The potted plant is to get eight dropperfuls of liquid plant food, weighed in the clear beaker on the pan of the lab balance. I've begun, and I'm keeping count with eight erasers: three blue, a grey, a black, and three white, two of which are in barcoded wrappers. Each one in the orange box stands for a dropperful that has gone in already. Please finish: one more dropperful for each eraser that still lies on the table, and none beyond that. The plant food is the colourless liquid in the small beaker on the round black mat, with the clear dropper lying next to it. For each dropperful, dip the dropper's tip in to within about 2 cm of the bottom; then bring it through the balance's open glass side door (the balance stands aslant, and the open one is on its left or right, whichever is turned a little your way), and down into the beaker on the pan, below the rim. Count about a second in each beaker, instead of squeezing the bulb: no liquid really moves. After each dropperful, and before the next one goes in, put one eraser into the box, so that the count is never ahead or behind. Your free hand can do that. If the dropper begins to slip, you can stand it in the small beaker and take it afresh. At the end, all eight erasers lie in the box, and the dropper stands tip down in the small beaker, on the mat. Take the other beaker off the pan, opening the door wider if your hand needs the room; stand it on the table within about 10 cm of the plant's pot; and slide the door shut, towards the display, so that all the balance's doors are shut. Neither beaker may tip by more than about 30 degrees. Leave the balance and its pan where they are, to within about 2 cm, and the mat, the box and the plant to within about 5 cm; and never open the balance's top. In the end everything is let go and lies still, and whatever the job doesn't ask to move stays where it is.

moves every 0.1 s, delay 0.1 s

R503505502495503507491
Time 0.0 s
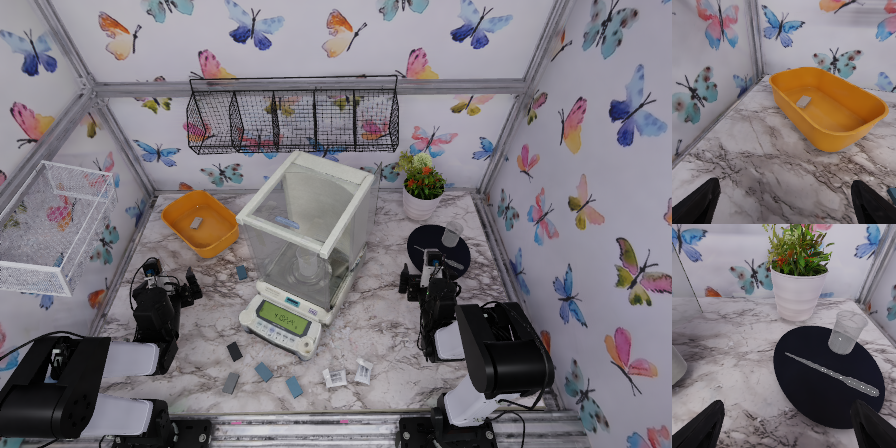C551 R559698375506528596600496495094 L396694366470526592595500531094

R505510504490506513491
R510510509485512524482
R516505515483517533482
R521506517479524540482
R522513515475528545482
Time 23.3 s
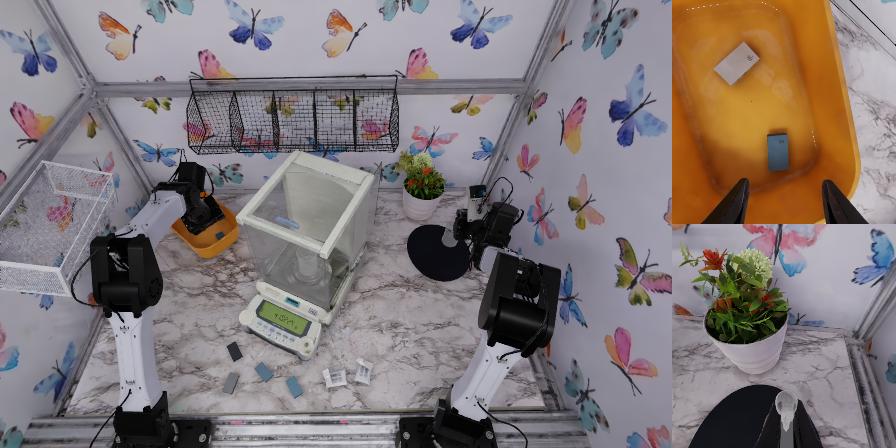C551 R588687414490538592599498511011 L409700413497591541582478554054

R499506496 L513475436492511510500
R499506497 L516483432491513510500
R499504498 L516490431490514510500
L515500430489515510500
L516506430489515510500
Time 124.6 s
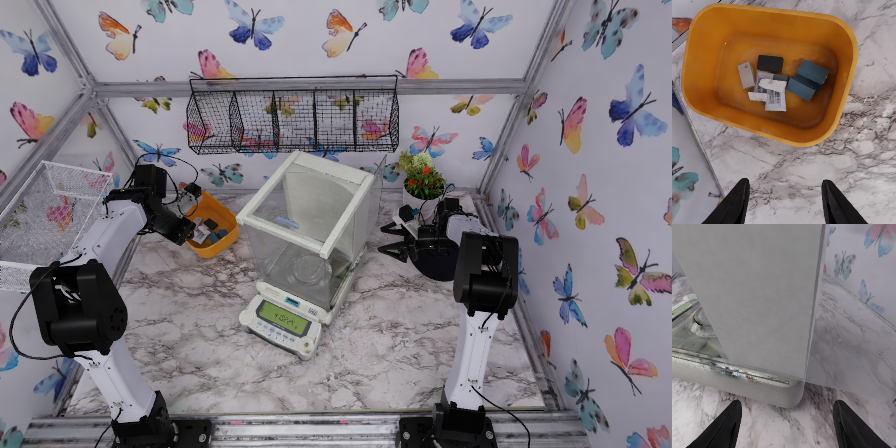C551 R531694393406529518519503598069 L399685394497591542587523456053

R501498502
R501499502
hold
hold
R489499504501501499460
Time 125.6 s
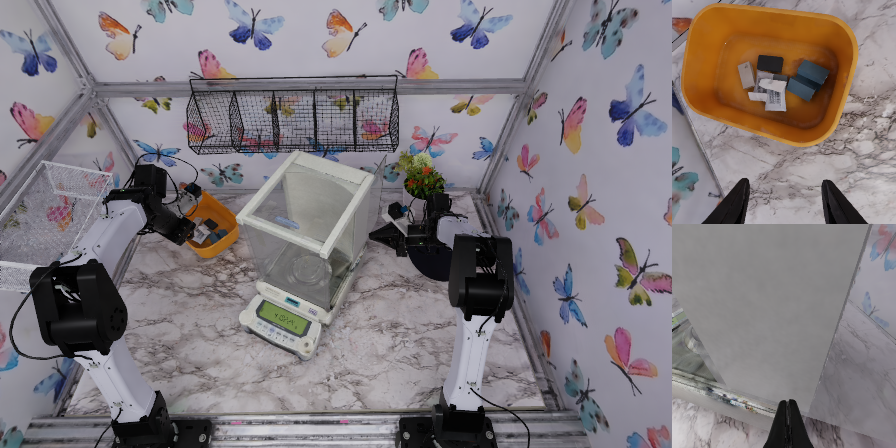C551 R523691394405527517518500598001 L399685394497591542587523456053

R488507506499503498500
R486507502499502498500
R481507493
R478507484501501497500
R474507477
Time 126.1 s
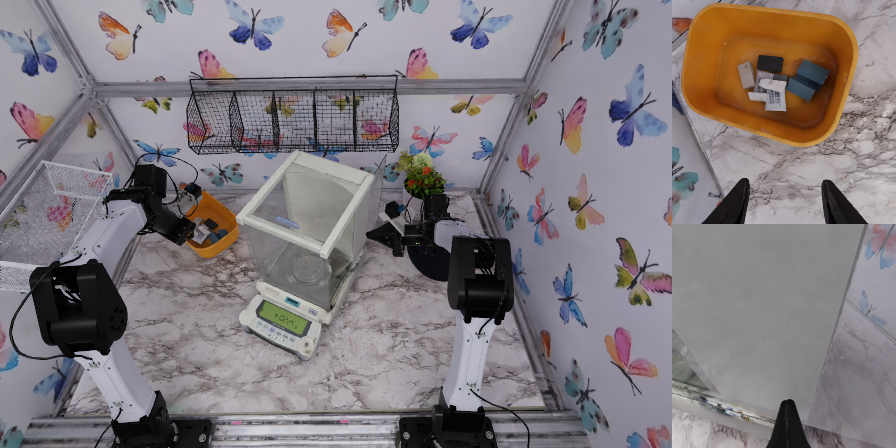C551 R522691394406527519521502598000 L399685394497591542587523456053

R474506476
R475505478
R474505478
R474505477
R474505477
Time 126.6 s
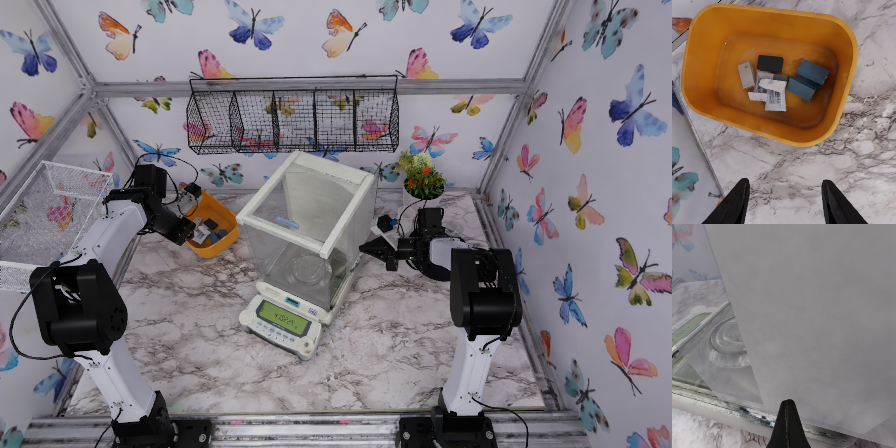C551 R516692383406528520521502598000 L399685394497591542587523456053

R474505477
R474505477
R474505477
R474505477
R476505481502500499500
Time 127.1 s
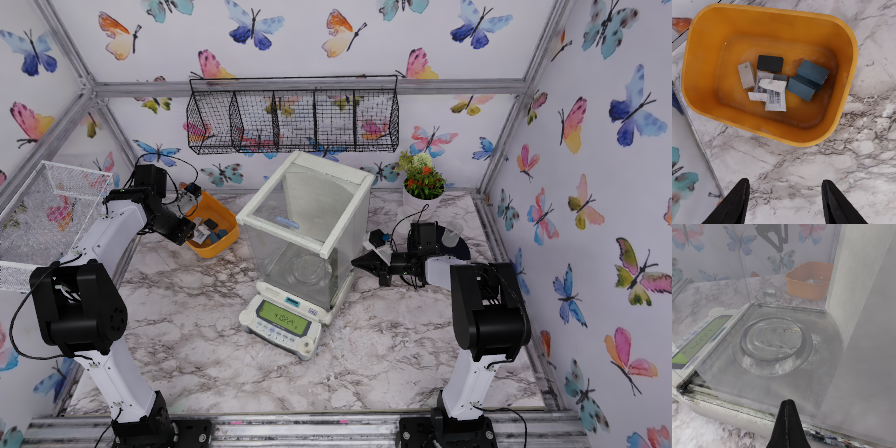C551 R511691371406528519520503598000 L399685394497591542587523456053

R478505484
R481506489
R483507491502501498500
R486508493502501498500
R488509494502501497500
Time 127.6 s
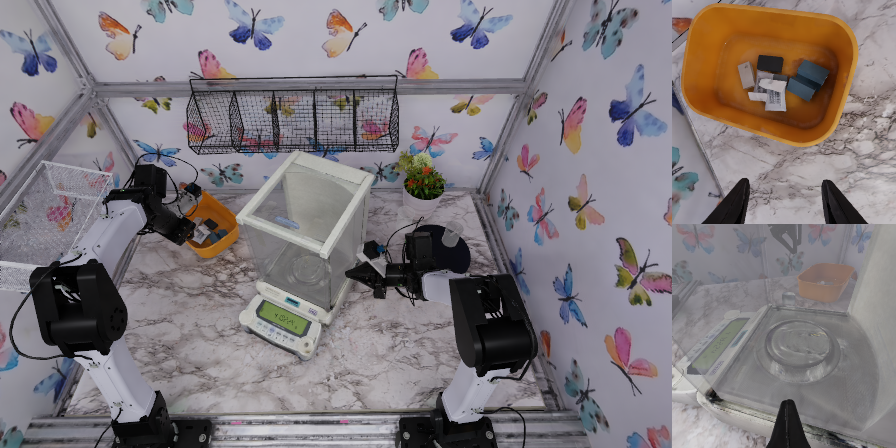C551 R507692364405527518519504598000 L399685394497591542587523456053

R495509494502501497500
R502510493502501497500
R514508491
R526506488500501498500
R535495489
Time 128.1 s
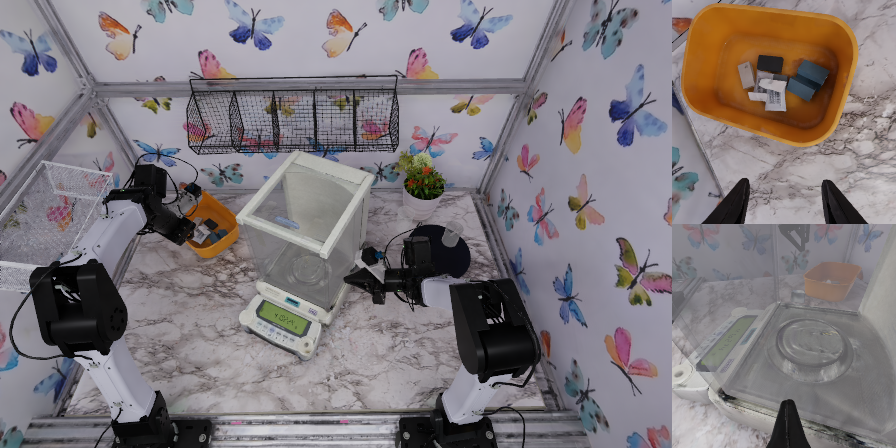C551 R508692360406528517518502598000 L399685394497591542587523456053

R537486489
R529481493
R521480496500498500500
R511491495
R504500492497498500500
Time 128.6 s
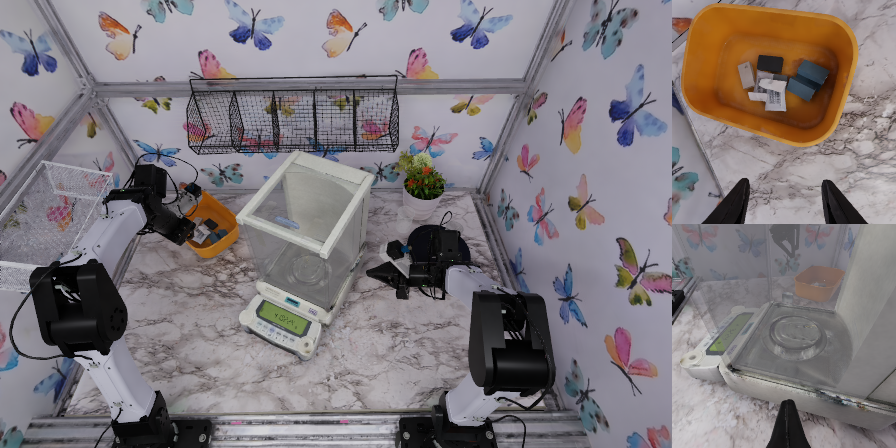C551 R521684361406529520521499598000 L399685394497591542587523456053

R500504494497498500500
R500503498
hold
R500502501
R500502501
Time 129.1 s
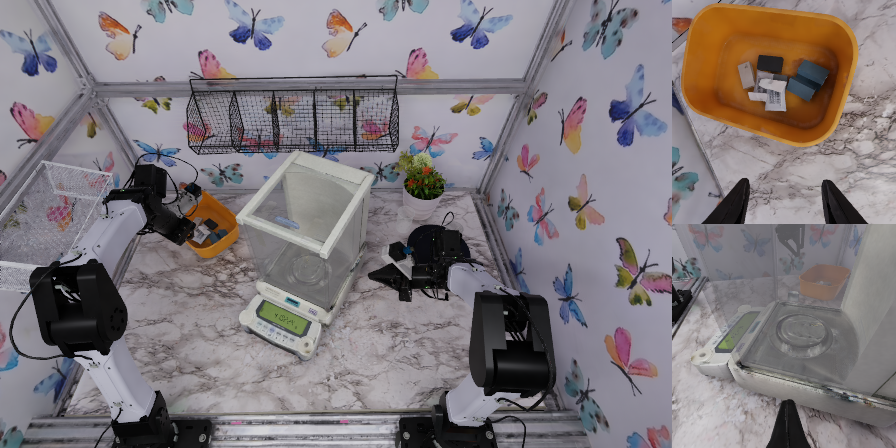C551 R521684358406529518519501598000 L399685394497591542587523456053

R501502501
R501502502
R501503501
R500503501
R500503500
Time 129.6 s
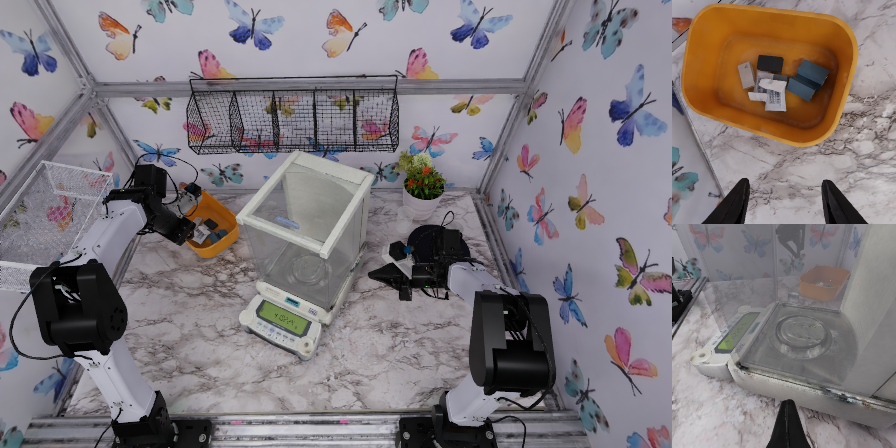C551 R521684359406529518519500598000 L399685394497591542587523456053

R500502500
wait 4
R500501500500501500540
R500501500500501500540
R500501500499501500540
R500502499499500500531
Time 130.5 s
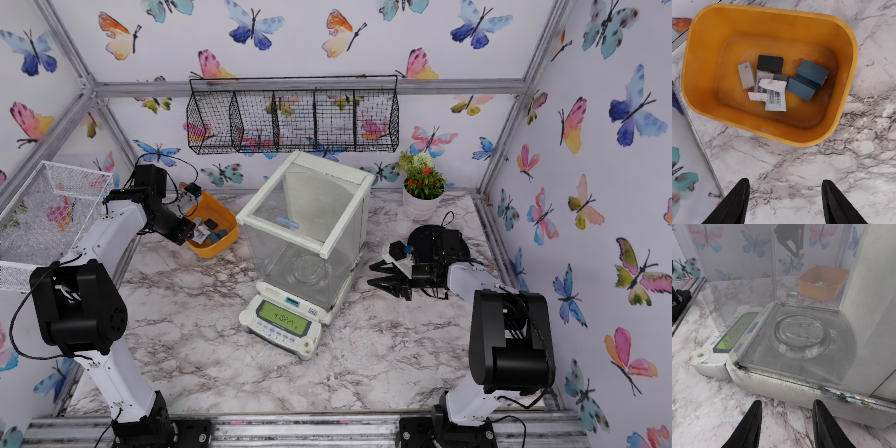C551 R521684359406529518519500598042 L399685394497591542587523456053

R500501498499500500524
R500501498499500500510
R500501498
hold
hold
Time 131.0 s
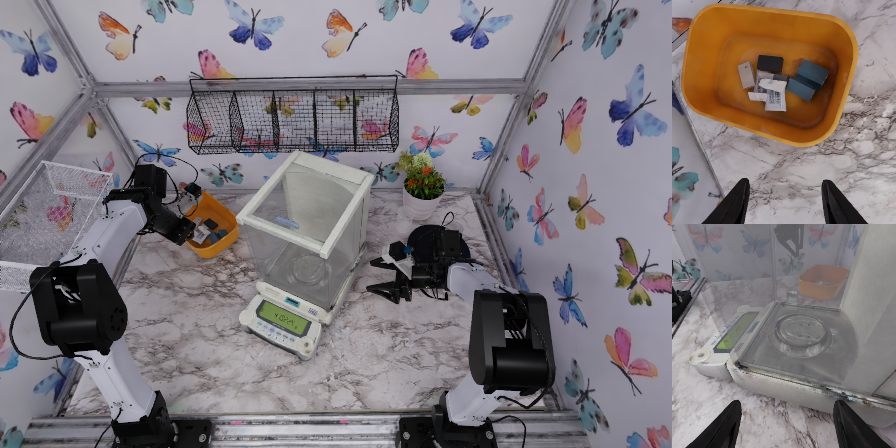C551 R521685359406529518519501598069 L399685394497591542587523456053

hold
hold
hold
hold
hold
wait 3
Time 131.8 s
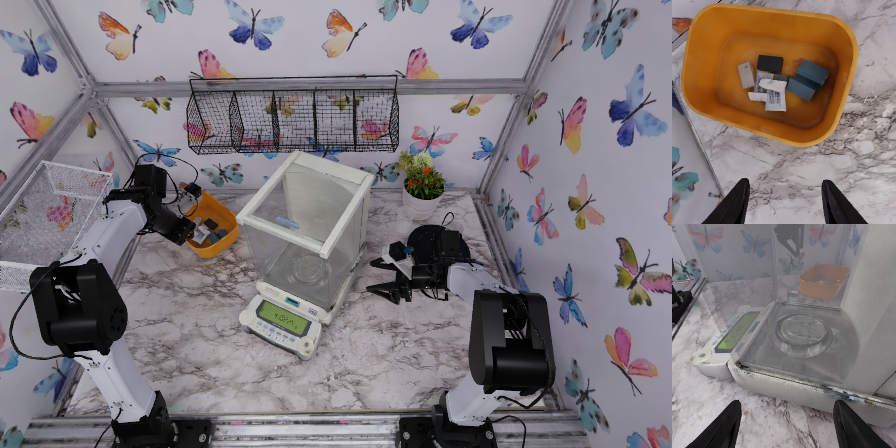C551 R521685359406529518519502598069 L399685394497591542587523456053

hold
hold
hold
hold
hold
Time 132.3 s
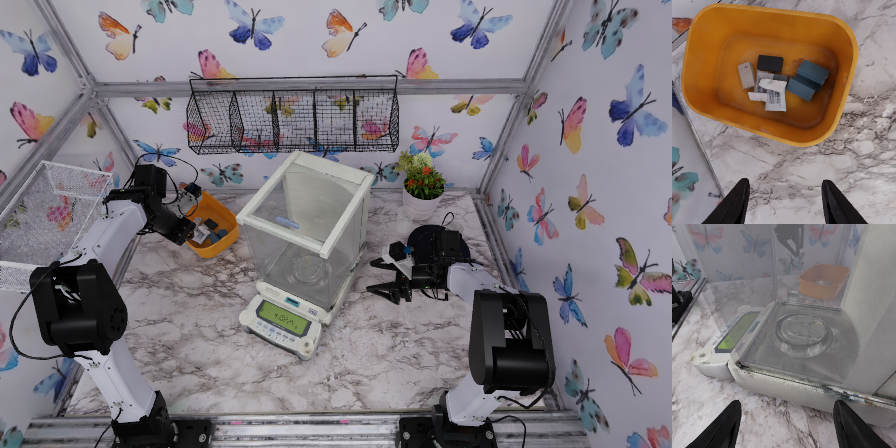C551 R521685359406529518519502598069 L399685394497591542587523456053

done
